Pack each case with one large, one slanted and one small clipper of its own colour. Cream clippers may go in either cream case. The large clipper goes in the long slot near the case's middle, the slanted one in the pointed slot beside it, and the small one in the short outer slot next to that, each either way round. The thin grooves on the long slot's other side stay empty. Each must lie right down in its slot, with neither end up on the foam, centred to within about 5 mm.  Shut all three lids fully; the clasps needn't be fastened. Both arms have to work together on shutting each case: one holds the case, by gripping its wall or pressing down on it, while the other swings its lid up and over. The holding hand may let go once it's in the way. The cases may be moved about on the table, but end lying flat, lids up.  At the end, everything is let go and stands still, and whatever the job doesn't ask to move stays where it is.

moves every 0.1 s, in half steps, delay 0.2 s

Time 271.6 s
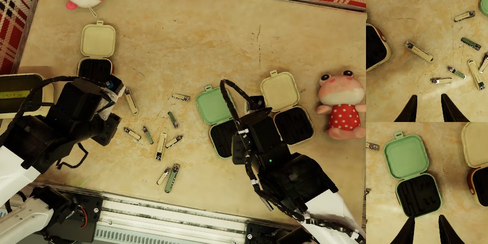C580 R540659271499591541600499505031 L457659284521592534584501446031

L574506530484564513500
L606508539477592522500
L622510538476610526500
L630510535477622532500
L625514529478626536500
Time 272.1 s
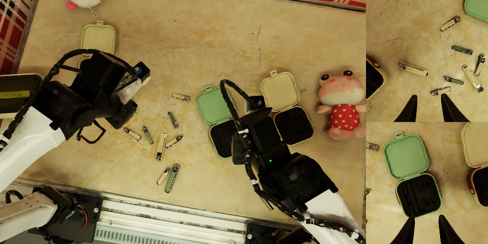C580 R540659271499591541600499505031 L469658293521595522565503424031

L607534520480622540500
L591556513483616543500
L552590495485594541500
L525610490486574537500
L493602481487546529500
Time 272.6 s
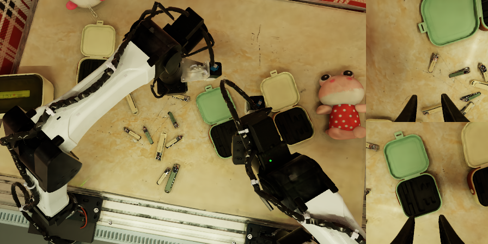C580 R540659271499591541600499505031 L499661307512599507498507400031

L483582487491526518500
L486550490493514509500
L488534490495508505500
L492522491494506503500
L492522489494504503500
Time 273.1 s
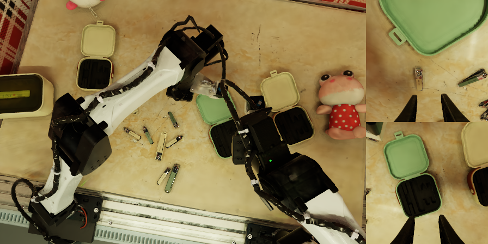C580 R540659271499591541600499505031 L501675306500600502474502403031

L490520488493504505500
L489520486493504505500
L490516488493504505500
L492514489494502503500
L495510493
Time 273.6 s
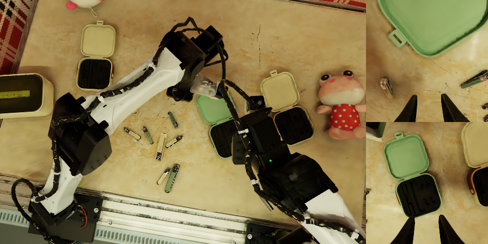C580 R540659271499591541600499505031 L501676306500600502473502404031

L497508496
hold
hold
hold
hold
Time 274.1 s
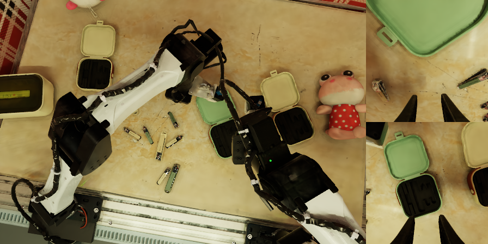C580 R540659271499591541600499505030 L500678304498600500472500404031

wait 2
L495490497500496500500
L489482496500490500500
L463468486500474500500
L439454476500456500500
R490500504498498500500 L402450462502432500500
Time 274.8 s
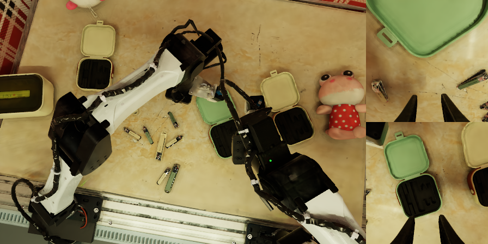C580 R540659271499591541600499505030 L500678304499600500472499404031

R481500505496496501500 L384442465509412494500
R450502517486488498500 L370452461511396494500
R425502525477480498500 L366464464513388494500
R396506532467474496500 L366476464513384494500
R383510530460468493500 L365482460513382496500
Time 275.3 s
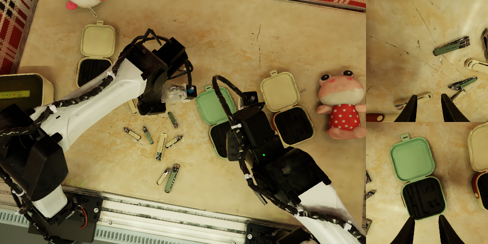C580 R535658274497592539600500509030 L477674294495600495517496402031

R378514523456464489500 L370482461513382496500
R381516518453462486500 L372482461512384498500
R396538508452464482500 L387484469510398498500
R409558499452464480500 L402488470508412501500
R446590483458472479500 L432490479508438501500
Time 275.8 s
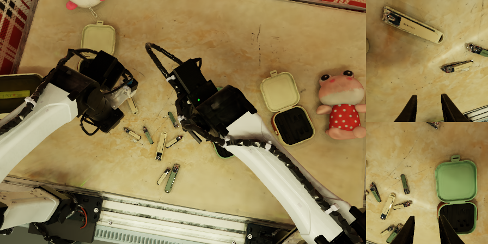C580 R509658287492597523596501527030 L451673284498600495573498432031

R475606472464478480500 L453492484506456501500
R504592465473488482500 L477492494506474501500
R510566474482492489500 L487492496504484501500
R509536482489496496500 L491494497504492501500
R509524484491496495500 L493494497504494501500
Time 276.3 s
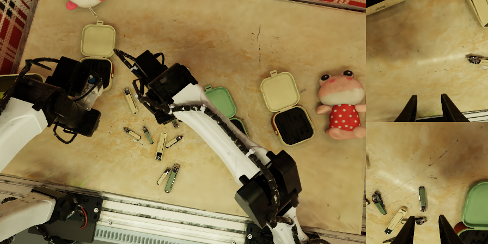C580 R493674290499600503591499542030 L437672280499600497594500467031

R511520484491498495500 L493494497504494501500
R513518483491498495500 L491492497504494501500
R513518483491498495500 L494492499504496501500
R513518482491498493500 L494496501
R514514485493498495500 L496500499
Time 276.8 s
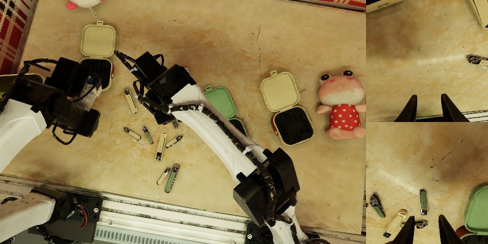C580 R493676290499600503590500543030 L437671280500600498595500469031

R510510488493498495500 L496502499
R509508490495500497500
R505502495
R504502497
R504500497
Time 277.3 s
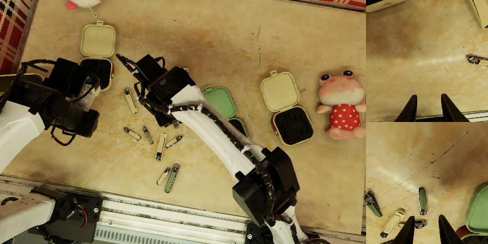C580 R494677289500600500590500544030 L436671280500600498595500470031

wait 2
R500508498500498500500
R495514495500496500500
R491530493
R485540496502494502500
R482540499502494502500
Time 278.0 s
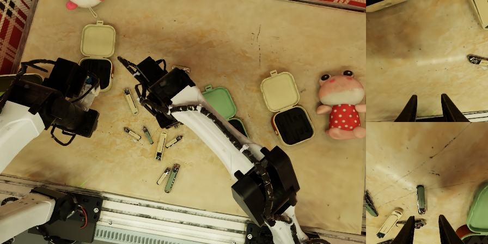C580 R495679287502600498590499544030 L436671280500600498596500470031

R482536503503494504500
R483528507505496503500
R487520506505496503500
R487510508505498503500
R489508506
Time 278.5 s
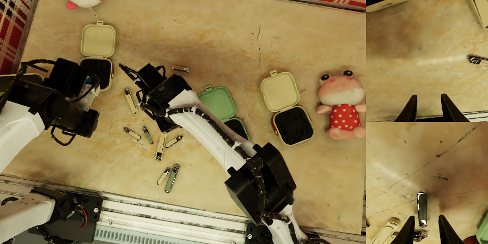C580 R495685286503600497589499545030 L436671280500600498596500470031

R490506504
R490506504
R490506504
R492504503
R494504501
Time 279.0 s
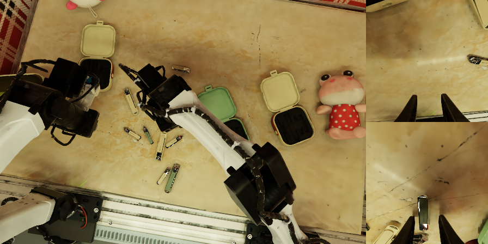C580 R494686286502600498589499545030 L436671280500600498596500470031

R496500503
hold
hold
hold
R499498504
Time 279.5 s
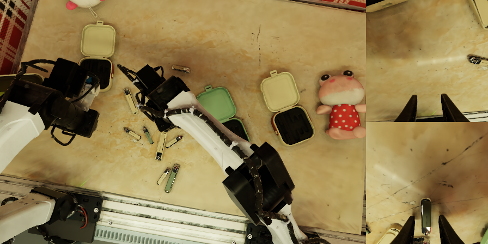C580 R493687286501600499589499546030 L436671280500600498596500470031

R497498507
R497498505
R497494507
R499492504
R497492505
R497492505
R499492504
R500494502
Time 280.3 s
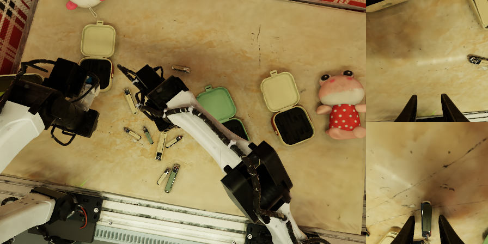C580 R493687287502600499589499546030 L436671280500600498596500470031

hold
hold
R502498500500500500476
R502498500500500500476
R502498500500500500489
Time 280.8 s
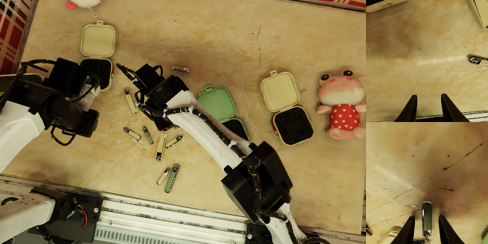C580 R492687287501600499589499546024 L436671280500600498596500470031

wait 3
R502488500
R502478500
R502446500 L505500505500504500500
R502416502 L510500509500508500500
R524410496504502499490 L530500523502520502500
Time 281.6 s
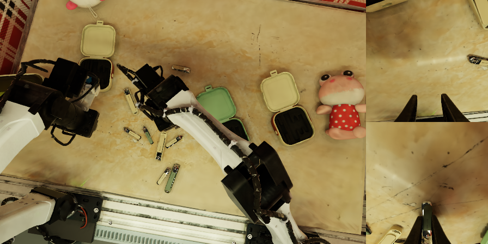C580 R493686287502600498589499546011 L436671280500600498595500470031

R549416488505504495490 L547498537503532504500
R591436472506506489490 L577498558503552504500
R623454471509508484490 L596500573505566505500
R645470471513510480490 L615500588507580505500
R645478481519510481490 L623502592507590505500
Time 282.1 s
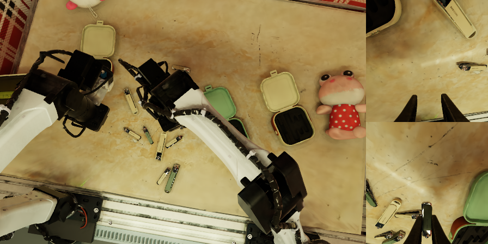C580 R500675283504600498589497545011 L444671286498600499589501454031

R640482486523508482490 L628502598509596507500
R638482488523506482490 L628502596507600507500
R623488493521506482490 L627504590507602507500
R608496500522504484490 L624504586507602507500
R572518504518502487490 L617506577508600509500
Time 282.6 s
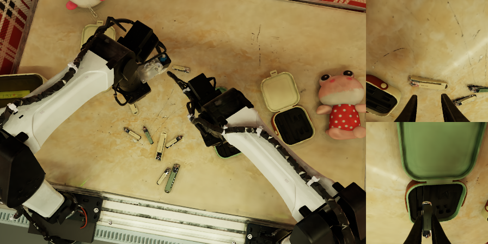C580 R530673275518598500591484538011 L471671307498600508551508414031

R544536509515498491490 L612508572506598509500
R518534513513498496490 L595512555503586508500
R507526517512498498490 L578514541503576508500
R501512518512498498490 L547526516499556508500
R502506514510500498490 L533536502495542507500
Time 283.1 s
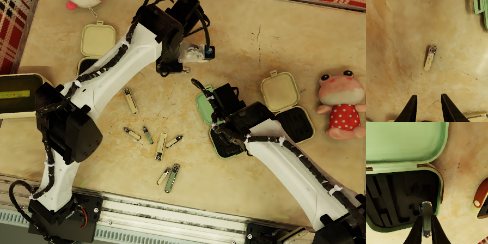C580 R542678273524597504591477535011 L494670327504598518497518402031

R505506507506500497490 L519548491493528507500
R509506505 L514552487493518505500
R509504503 L514542485490510504500
R509504503 L514534487489508504500
R506502501 L514528487490506504500
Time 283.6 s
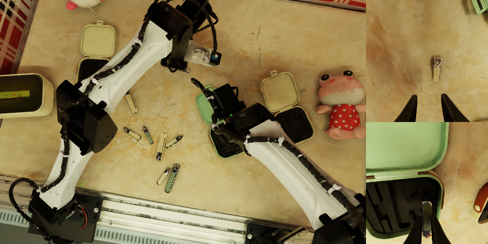C580 R542679274523597506591477535011 L498674330503598517477518404031

R505500503 L512520486490504504500
L508518478490504502500
L511516482492504501500
L511520482492504501500
L509518484494504501500
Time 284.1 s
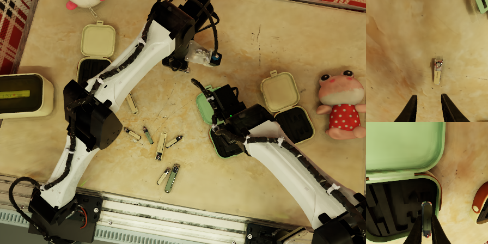C580 R542680275524597507590475535011 L498675330502599516475516404031

L508514488
L505504495
hold
hold
hold
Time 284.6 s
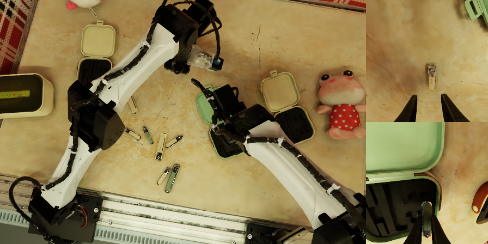C580 R542680275524597508590474535011 L499678328502599513473513404031

L501498504
L501494504
L501494504
L501494504
R502508502 L500502502
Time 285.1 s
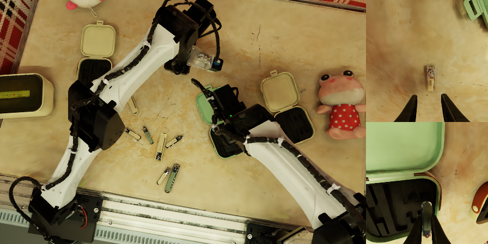C580 R542680275524597508590474535011 L499678328501599512473512404031

R505516503 L502508502
R505522503 L502526500500502498500
R503524504 L504534501
R499522504 L504530501
R499520504 L508516509505500495500
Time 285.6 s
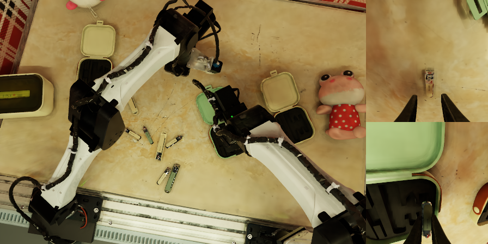C580 R543681274524597508590474535011 L499683327501599511473511404031

R498516502 L510500512507500495500
R500512502 L510496510507500495500
R500510500 L508496509505500495500
R500510500 L505496507
R500510500 L505496507
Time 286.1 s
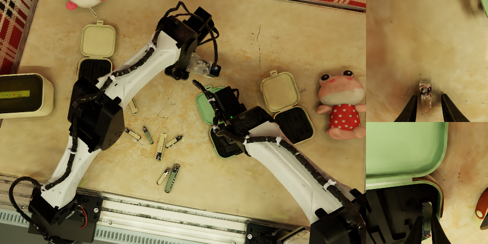C580 R543683275524597508590474535011 L499687327501599511472510404031

R500508500 L505496505
R500504500 L505496505
L505496505
L503496506
L502496502
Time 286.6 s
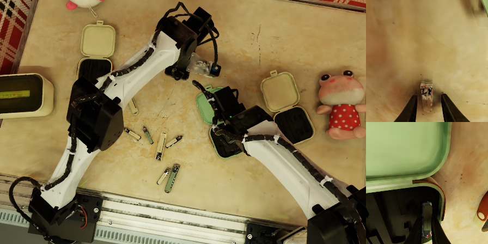C580 R543684275525597508590474535011 L499687327502599511472511405031

hold
L498498498
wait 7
R493500497 L496498499
R487500496 L494498499
R487502496 L494498499
R487502498 L496498499
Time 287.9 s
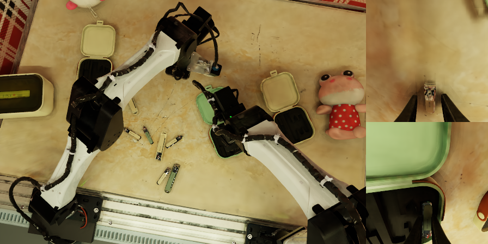C580 R543684275525597508590474535011 L500687328503599513473513405031

R492504499
R496504501
R498504502
R500504502
R500506502
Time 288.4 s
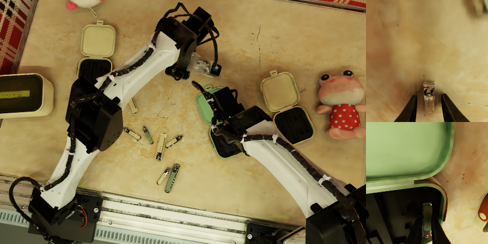C580 R543684275525597507590474535011 L500687328503599513472513405031

R500504500
R498504498
R498504498
R498504498
R500504498
R500502498
hold
R499502496
R501502496
